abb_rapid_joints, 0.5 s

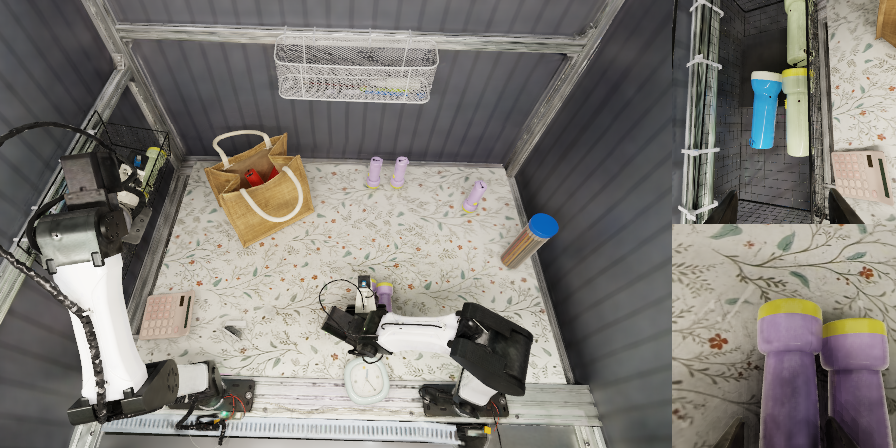R joints 66 97 46 -26 41 59, 215 -75 34, 66 -10 -75, 0 -99 13, 46. L joints 12 79 117 -86 -22 32, 263 424 407, 54 49 -69, -2 -81 -59, 53. Camera -98 6 968, 53 1 -85, 2 -100 0
T_ROB_R: MoveAbsJ [66.0,96.6,45.8,-25.9,40.9,58.9], vmax, fine, tool0;
T_ROB_R: g_MoveTo 46.2;
T_ROB_L: MoveAbsJ [11.7,78.8,117.1,-85.8,-21.6,32.1], vmax, fine, tool0;
T_ROB_L: g_MoveTo 52.8;

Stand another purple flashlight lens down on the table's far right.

T_ROB_R: MoveAbsJ [65.5,98.0,45.0,-24.8,39.4,58.1], vmax, fine, tool0;
T_ROB_R: g_MoveTo 1.2;
T_ROB_L: g_MoveTo 53.3;
